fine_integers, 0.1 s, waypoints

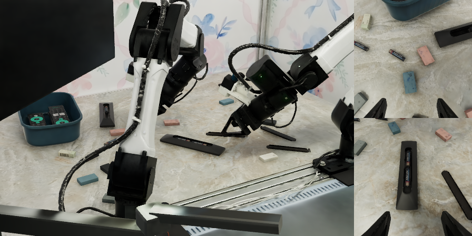R 186 -62 73, 61 41 -68, 57 -82 1, 65. L 346 106 89, 40 49 -77, 78 -62 1, 60. Camera -829 658 639, 80 -44 -40, -48 -88 1
18576,-6175,7349,-25585,-7976,-11282,6454,34614,10645,8864,-24409,-11854,-8792,5951

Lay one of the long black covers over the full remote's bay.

15821,-12049,6401,-27338,-10371,-6972,5344,34601,10580,8810,-24386,-11807,-8896,6000
